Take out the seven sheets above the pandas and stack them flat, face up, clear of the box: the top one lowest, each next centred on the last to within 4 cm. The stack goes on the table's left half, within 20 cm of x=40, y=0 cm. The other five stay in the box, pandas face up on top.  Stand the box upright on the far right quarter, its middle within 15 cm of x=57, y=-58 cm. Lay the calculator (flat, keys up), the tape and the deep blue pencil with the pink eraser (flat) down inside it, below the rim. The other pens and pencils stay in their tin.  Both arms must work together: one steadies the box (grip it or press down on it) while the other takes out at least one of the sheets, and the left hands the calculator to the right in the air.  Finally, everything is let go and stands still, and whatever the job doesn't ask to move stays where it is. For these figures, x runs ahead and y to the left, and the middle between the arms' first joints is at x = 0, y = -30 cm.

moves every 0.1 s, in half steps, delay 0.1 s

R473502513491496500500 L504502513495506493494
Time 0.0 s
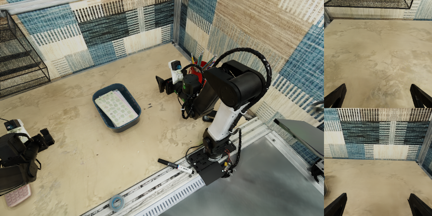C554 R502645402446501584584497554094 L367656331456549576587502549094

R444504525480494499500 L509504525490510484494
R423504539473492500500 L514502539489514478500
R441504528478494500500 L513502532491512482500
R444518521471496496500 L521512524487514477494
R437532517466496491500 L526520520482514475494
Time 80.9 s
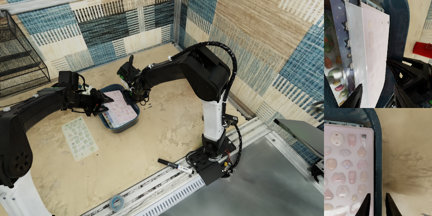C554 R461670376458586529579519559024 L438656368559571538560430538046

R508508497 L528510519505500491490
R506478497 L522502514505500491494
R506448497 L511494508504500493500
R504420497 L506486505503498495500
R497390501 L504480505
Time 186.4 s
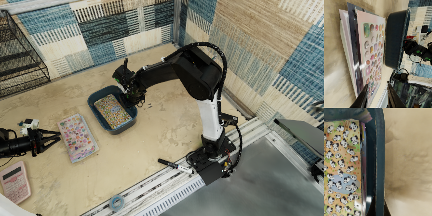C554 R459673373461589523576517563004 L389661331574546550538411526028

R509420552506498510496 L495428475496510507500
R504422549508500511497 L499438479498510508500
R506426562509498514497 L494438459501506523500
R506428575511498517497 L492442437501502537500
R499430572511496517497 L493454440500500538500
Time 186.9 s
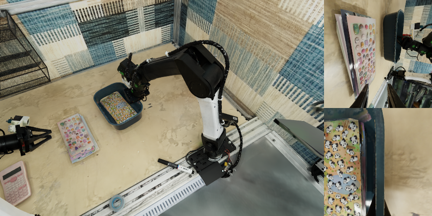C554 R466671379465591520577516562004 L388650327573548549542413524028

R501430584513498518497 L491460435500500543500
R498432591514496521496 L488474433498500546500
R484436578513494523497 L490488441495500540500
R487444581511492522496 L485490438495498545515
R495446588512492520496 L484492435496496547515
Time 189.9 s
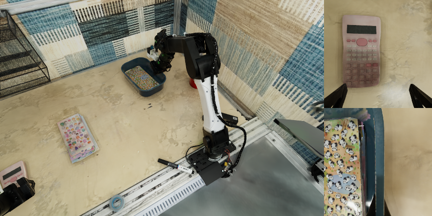C554 R490674427458588522576520562004 L376659279477585547582492556091

R493514521507500504496 L465506484495492527500
R495514522507500504496 L465500489496494525500
R495514522507500504496 L468496492495496522500
R495514522507500504496 L470494493496496521500
R493514521507500504496 L471494494496496521500
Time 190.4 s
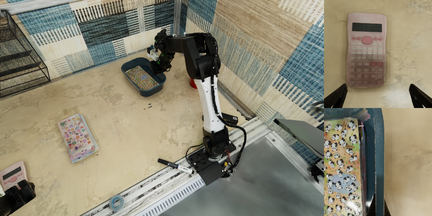C554 R490674427458588522576520562004 L375660278473585546581495558092

R493514521507500504496 L473494495497496519500
R493514521507500504496 L473494495497496519500
R495514522507500504496 L477494497496498516500
R495514522507500504496 L483496498498498512500
R495514522507500504496 L489496499499500506500
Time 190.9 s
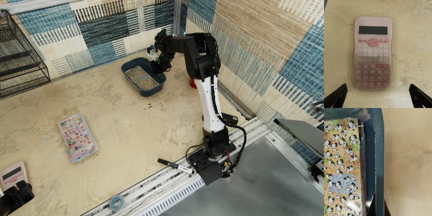C554 R490674427458588522576520562004 L372660277467584544580501559092

R493514521507500504496 L496498500
R493514521507500504496
R493514521507500504496
R495514522507500504496
R495514522507500504531 L498508495
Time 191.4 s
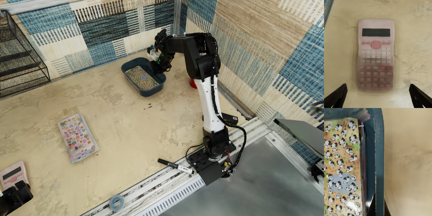C554 R490674427458588522576520562004 L371659277465583544580503559092

R495514522507500504531 L495518488
R494510520507500504521 L495532493
R493500517507498504500 L499546502
R503470506 L499546511504504500500
R512442495 L495538513505504503500
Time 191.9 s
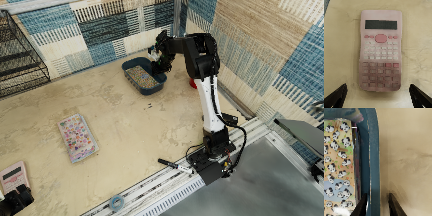C554 R490676429458587525576519562033 L370665275465584541580503560092

R517424489 L491526513506504505500
R516394486 L490510515506502505500
R516372490 L493500514506502505500
R512360499507500504500 L496496512505502503500
R505370503511500506500 L501498507
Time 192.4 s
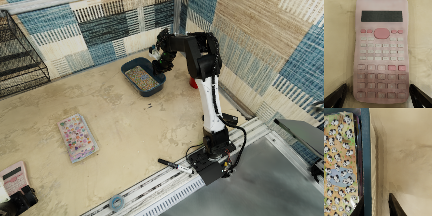C554 R493672426459589521576520562033 L369670275465584542580504560092

R503380499510500507500 L506502505
R505394496508500506500 L506502505
R506396497508500506500 L506502505
R504396500510500507500 L506500505
R503396499510498507500 L505500503
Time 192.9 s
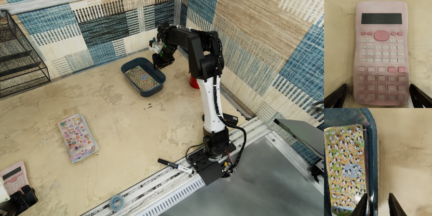C554 R494662426460589520576520562033 L369670276464583543580504560092

R500398500512498506500
R500402500511498508500
R501404498511500508500
R501404498511500508500
R500406500511500508500
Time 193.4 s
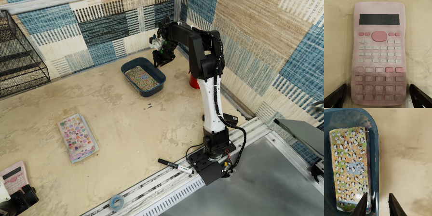C554 R494658426460589520576520562033 L370670276465583544580503559092

R500410500511500508500
R499416502511500508500
R500422500511500508500
R499422502513500509500
R499422502513500509500
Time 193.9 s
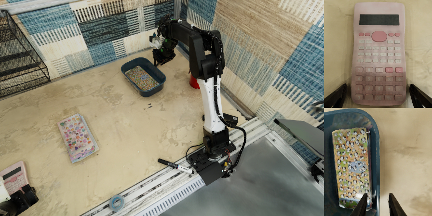C554 R494656426460589520576520562033 L370670276465583544580503559092

R498428504513500509500
R496448503511498506500
R498478499
R499506497
R500518496
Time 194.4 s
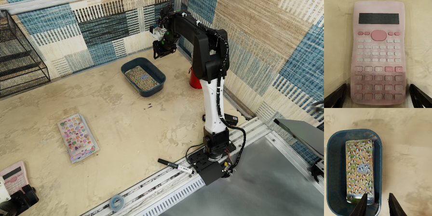C554 R494645427456586526575519563033 L370670276465583544580502559092

R498516499
R498516499
R500514500
R500514500
R500514500
R500514500
R502514501
R502512501
R500508500
R500504500
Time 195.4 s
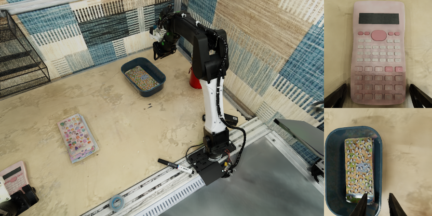C554 R494647427457587525575519563033 L370670276465583544580502559092

hold
hold
L499500502500500500460
L500500500500500500460
L498500499500500500460
L498500499500500500460
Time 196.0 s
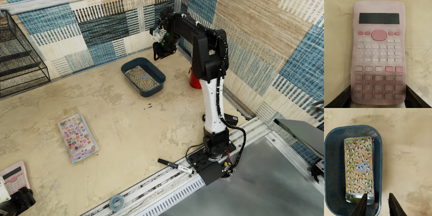C554 R494647426457587525575519563033 L370670276465583544580502559071

L499500502500500500460
L499500502500502500460
hold
hold
L502470501
L504440497
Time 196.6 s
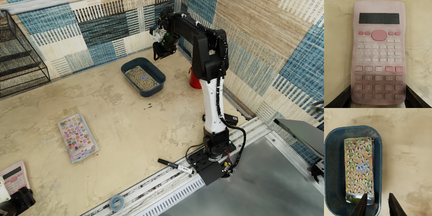C554 R494647427457587525575519563033 L370670276465583544581502559071

L504432497
L496414498
L501412498
L504424497
L503438524502518501490
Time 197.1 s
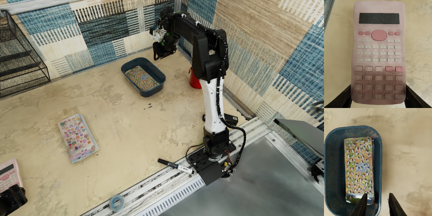C554 R494647427457587525575519563033 L370656275465583543580503559071

L506458548502534501490
L506464571502546501490
L504460583505552503490
L502454587508552506490
L504450588511554510490
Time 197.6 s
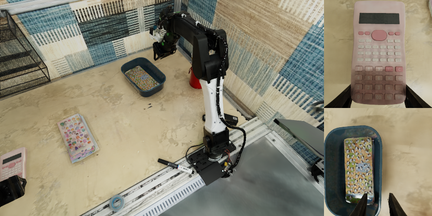C554 R494647427457587525575519563033 L372654285479586547591500541071

L511452591511554510490
L516456591510554507490
L523458591510554507490
L527458591511554506490
R485488477500490500500 L532462582511552506490
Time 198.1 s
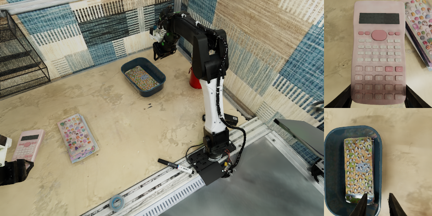C554 R494647427457587525575519563033 L377649303497585552600501505071

R469474455503478499500 L535466577510548503490
R464466443503472499500 L530470563510540503490
R453450426504464500515 L536472561508540502490
R453432417508462502515 L540472561509540500490
R462430422509464505508 L539472559509538500490
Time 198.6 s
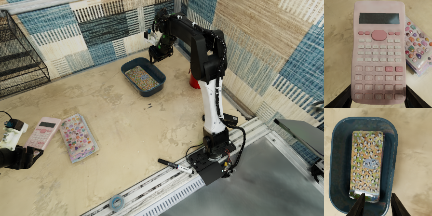C554 R489647420456588519567518572044 L383647314509585552598501481071

R465434416509462505514 L544474559509538500490
R465442412507460504514 L549476562507540499490
R470452419505464503507 L546476555507536499490
R468454414504462505514 L552478556508538497490
R471454408504460505514 L557480555508540497490
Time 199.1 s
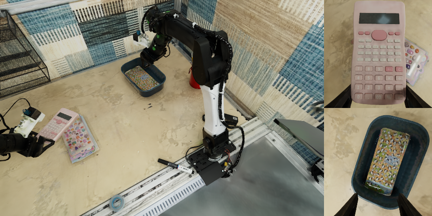C554 R483640407453587513549514586064 L392646324521585549591502459071

R477458418504464505507 L553480550508536497490
R476458411506462505514 L561482552506540497490
R479462406506460505513 L566482550506542497490
R484468417503464506507 L560482545507536495490
R482470414505462507506 L568484542507538495490
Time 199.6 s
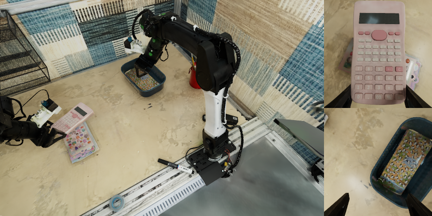C554 R479637391452587503527511596087 L404646335533585542577502436071

R485476411505460507506 L573486542505540494490
R488478419505466507500 L566484539505536494490
R486478418506462510500 L573488538505538494490
R487480417508460511500 L577490533504540493490
R490482425506464510500 L572488531504536493490
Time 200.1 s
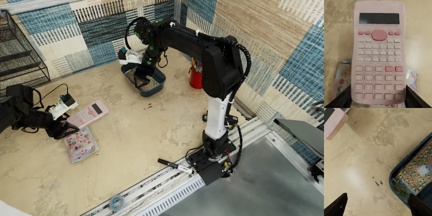C554 R478638378452588495506509599093 L416646341541585534561502421071

R490486420508462511500 L579488530504538493490
R491488426507464513500 L577490522504536493490
R496492426507466513500 L577488522504534493490
R493484449505476512500 L558490514502526492490
R493482458505478512500 L549488510502520492490
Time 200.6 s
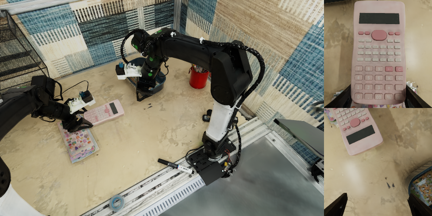C554 R478641365453587487485507599093 L430647347547584526543504410071

R494482463505480512500 L544488507501518494490
R497486458503480511500 L545488508501518494490
R498484461502482510500 L545488508499518493490
R495482466502484510500 L537488506499516493490
R496482469502486510500 L534488504499514493490
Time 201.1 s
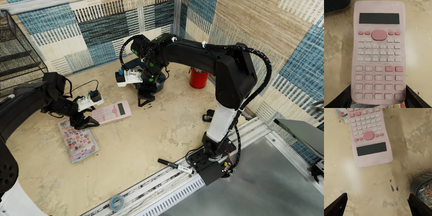C554 R478642361453587485477504597093 L436648348549584521534504406071

R497484467500486509500 L533488501500512491490
R497482467500488509500 L533488501500512491490
R496482469500488509500 L535488502500512491490
R496482473500490509500 L529488504500510491490
R498480478500492509500 L524488501500508491490
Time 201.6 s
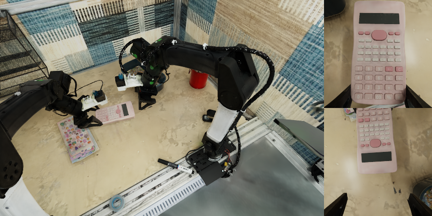C554 R478643358453587483471503596093 L439648349550584519530504405071

R498478483500494509500 L518486500500506491490
R498478483498494508500 L516486499499506493490
R498478483498496508500 L518486500499504493490
R498478483498496508500 L518486500500504491490
R498480486498496508500 L516488499499504493490
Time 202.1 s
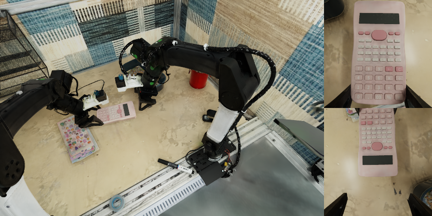C554 R478643357452586483470503595093 L440648349551584518528504404071

R499488488 L510492498498502495490
R499498493 L505496498
R502504496
R502504496
R503504499
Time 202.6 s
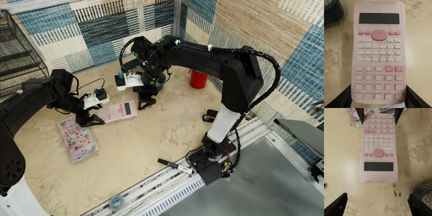C554 R477640356449584482468502595093 L441646349554583517527503404071

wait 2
R492520498
R484536496
R484534496
R478532502
R475530509
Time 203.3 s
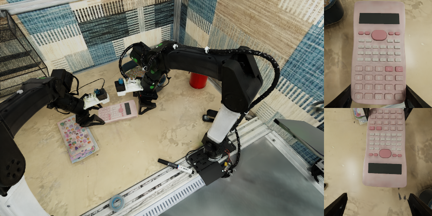C554 R476645353451584479466503594093 L441646349554583517527503404071

R476534508
R481528510
R483524511503506499500
R485520512503506499500
R486524511503506499500
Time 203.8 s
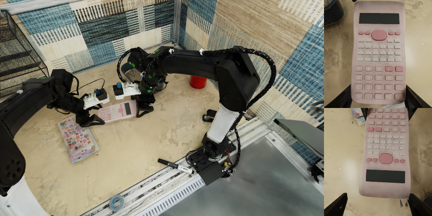C554 R474649352450584479466503594093 L441646349554583517527503404071

R486526511503506499500
R486526511504506497500
R486528511502506496500
R490524511502506496500
R494520511502506496500
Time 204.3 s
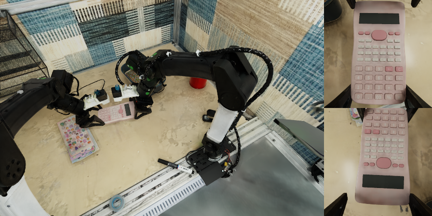C554 R472652352450584479465502594093 L441647348553583516527501404071

R497514510502506496500 L501496503
R496510512502506496500 L501496503
R497510510502506496500 L501496503
R497510510502506496500 L501496503
R497508510 L501498503
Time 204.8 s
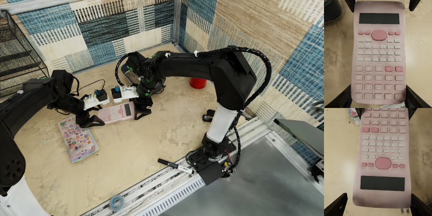C554 R472653353450584480467503594093 L441647348553583516527501404071

R496506507
R497502505
hold
hold
hold
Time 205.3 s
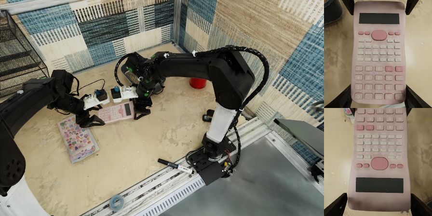C554 R472654354451585481468503595093 L441647348553583517527502404071

R500498500499498502460
R498498499499498502460
R500498500499498502460
R500498500499500502460
R498498499499500502460
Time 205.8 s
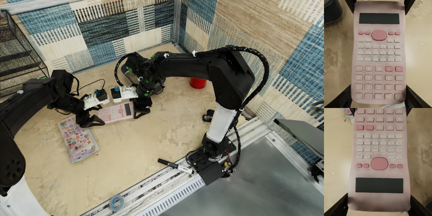C554 R472654354451585481468503595084 L441647348553583517527502404071

hold
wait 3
L500498500500500500524
L499498502500500500524
L499498502500500500522
hold
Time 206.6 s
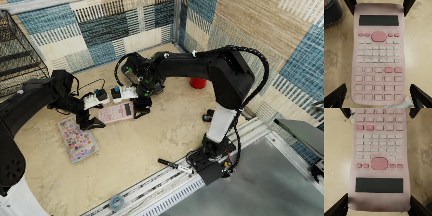C554 R472654354451585481468503595084 L442646348555582517527502404094

L496502500
L496504500
L496504500
L496504500
L478480495
L462454491
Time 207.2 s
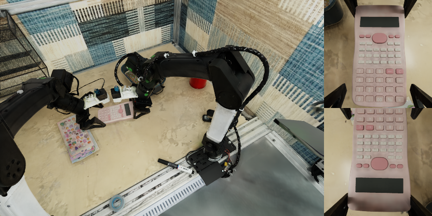C554 R471653353450585481468503595084 L442646349555582517527502404094

L447434484
L439426475
R499496524500514500490 L437436461491486504500
R497492550500530500490 L441446449486474506500
R495490570501542498490 L443452441484464510500
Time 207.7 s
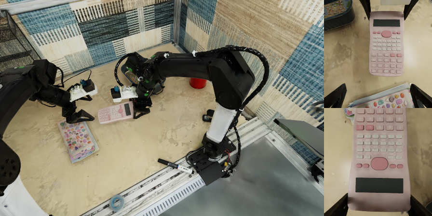C554 R472654354450585482471504596084 L431633348552583521532504405094

R494486585503550499490 L440456442483456511500
R491478595506554501490 L437466440481450510500
R492474597508556502490 L437476440477446509500
R497476602508556502490 L437484440477444509500
R498478603509556500490 L438488441479444510500
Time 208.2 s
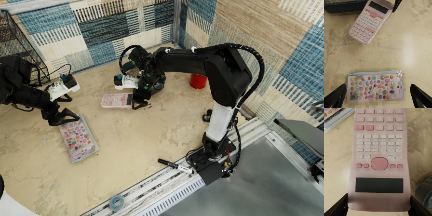C554 R472653368448585496501506600084 L420624341541586530556502417094

R505482604507558499490 L441490440480444508500
R506482605509558500490 L440492442483444507500
R510482607509558500490 L443496441485444508500
R513482608509558500490 L443500441485444508500
R518484609511558501490 L446502440486442506500
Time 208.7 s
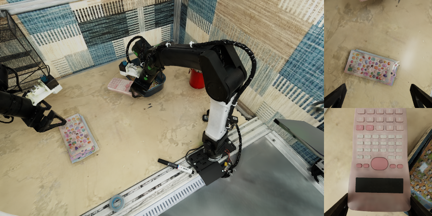C554 R474654383451586512534506594084 L410621332528590535580499439094

R522484609511558501490 L445504442488442505500
R525486608512558499490 L447510441490442506500
R526486610512558499490 L448512444492442507500
R530486611512558499490 L448512448494444508500
R532486602512554499490 L450512454496446507500
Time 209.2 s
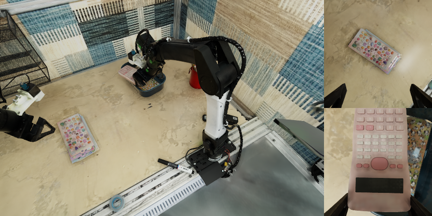C554 R479656399459587527562506578084 L401621321514592537595498468094

R526484584513544500490 L458514464497456505500
R514480559513530500490 L461516466499458506500
R506476541513518500490 L463516467499460506500
R499476533513510500490 L465516468499462506500
R497476532513508500490 L469510477499470506500
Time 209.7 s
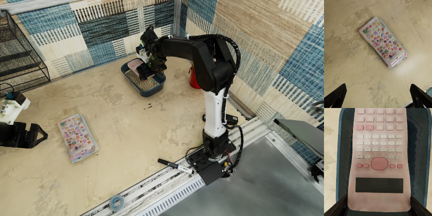C554 R483657406464587533574505567084 L395622315505592538599499489094

R497476532513508500490 L472510481501474507500
R498476530513508500490 L473512482499476506500
R498478526512506499490 L475514478499476506500
R498488517507504499490 L474512480499476506500
R500494509 L474512480501476507500
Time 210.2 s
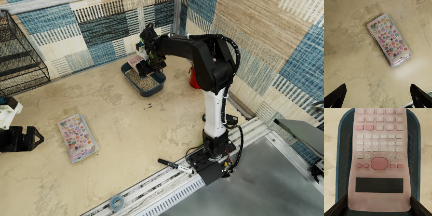C554 R482654410465585538576502565084 L392623311499592539600500503094

L474512480501476507500
L477512484502482505500
L480510490500486504500
L483508493500490504500
L484508496499492506500
